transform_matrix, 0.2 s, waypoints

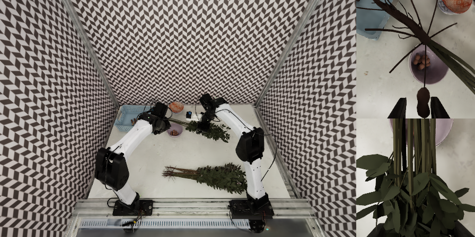R 412 -56 143, 6 35 -94, 98 -20 -1, 72. L 390 154 178, 47 -12 -87, 35 -88 31, 29. Camera -115 55 888, 63 2 -78, 0 -100 -2
right matrix: 0.192 0.980 0.058 0.412 0.916 -0.200 0.349 -0.056 0.354 -0.014 -0.935 0.143; gripper: 0.072
left matrix: 0.806 0.353 0.474 0.390 0.456 -0.882 -0.119 0.154 0.376 0.313 -0.872 0.178; gripper: 0.029

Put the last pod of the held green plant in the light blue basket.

right matrix: 0.193 0.979 0.058 0.412 0.915 -0.201 0.349 -0.056 0.354 -0.015 -0.935 0.143; gripper: 0.068
left matrix: 0.798 0.346 0.493 0.398 0.462 -0.877 -0.131 0.152 0.387 0.333 -0.860 0.178; gripper: 0.028
